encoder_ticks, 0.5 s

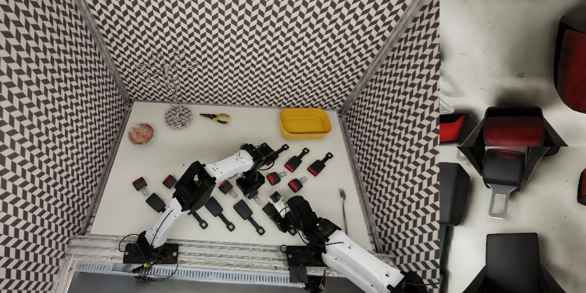R joints 36 38 8 -20 -5 -5, 159 -172 20, 46 43 -77, 68 -74 -1, 49. L joints -53 136 115 -70 14 -87, 246 -81 25, -21 -12 -97, 57 -82 -2, 50. Camera -117 49 971, 53 0 -85, 1 -100 0
2455,2476,2136,1815,1994,1986,49,1448,3595,3352,1254,2206,1058,50

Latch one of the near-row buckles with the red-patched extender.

2455,2476,2136,1815,1994,1986,34,1437,3566,3289,1334,2207,951,34
